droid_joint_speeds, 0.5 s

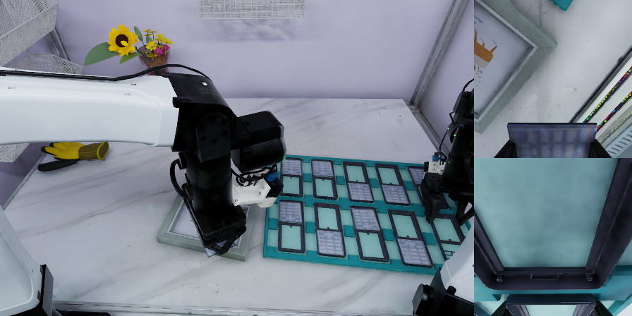R joints -25 116 77 -69 6 -20, 250 -445 22, -34 3 -94, -9 -100 0, 53. L joints -65 98 81 -73 0 -4, 128 26 126, -1 1 -100, -88 -47 0, 51. Camera -148 -32 558, 73 5 -68, 5 -100 -2

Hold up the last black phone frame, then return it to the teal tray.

[0.00, -0.09, 0.12, -0.21, 0.00, 0.00, 0.58, -0.07, 0.15, 0.12, 0.02, -0.01, 0.65, 0.50]
